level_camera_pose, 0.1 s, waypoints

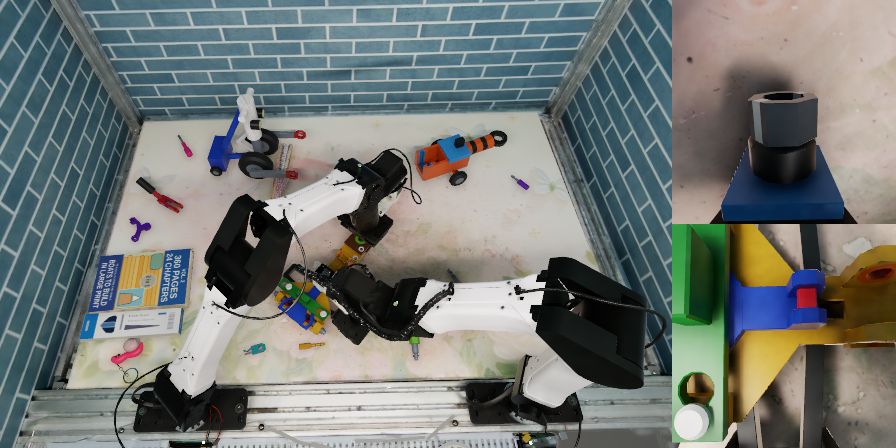R 6 808 274, -39 87 30, 62 1 78, 39. L 60 809 455, 11 99 13, 77 0 -64, 48. Camera 833, -1 86 51, 100 1 0
R501702318461587530562501578039 L515702364511599513577500436048

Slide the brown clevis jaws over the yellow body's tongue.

R505702323462586533564499577025 L515702364511599513577499436034
